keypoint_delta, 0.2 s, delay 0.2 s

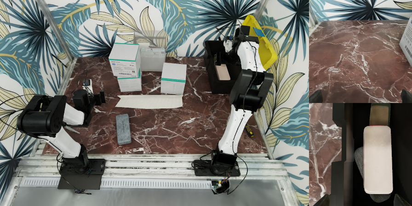R 367 656 701, -2 88 47, 100 3 -1, 77. L -338 748 585, -4 35 93, 100 2 3, 95. Camera 832, -1 83 56, 100 1 0

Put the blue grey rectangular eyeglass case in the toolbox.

R369494438512518466503514459 L500500500
